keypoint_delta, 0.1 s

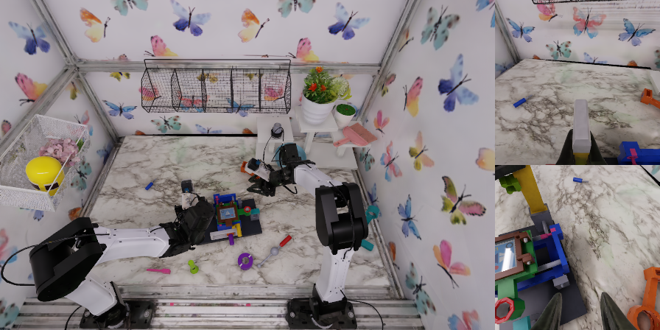R 23 752 523, -81 58 14, 17 0 98, 37. L -182 715 458, -21 24 95, 98 1 22, 10. Camera 881, 1 77 63, 100 -1 0

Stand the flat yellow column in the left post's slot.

R500500500501500504499500495 L500500500490500498510500502
